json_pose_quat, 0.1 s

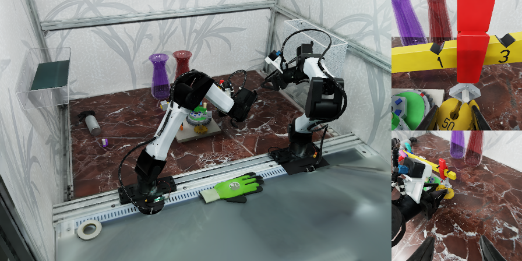R 234 -266 220, 64 58 -50, 67 -74 0, 51. L 324 -105 99, 96 6 -26, 6 -100 -1, 38. Camera -805 397 861, 76 -26 -60, -32 -95 0
{"right": {"position": [0.234, -0.266, 0.220], "rotation": [0.180, -0.809, -0.313, -0.464], "gripper": 0.051}, "left": {"position": [0.324, -0.105, 0.099], "rotation": [0.024, -0.794, -0.020, -0.607], "gripper": 0.038}}

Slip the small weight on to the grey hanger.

{"right": {"rotation": [0.180, -0.808, -0.314, -0.465], "gripper": 0.052}, "left": {"position": [0.329, -0.110, 0.097], "rotation": [0.020, -0.797, -0.013, -0.604], "gripper": 0.000}}
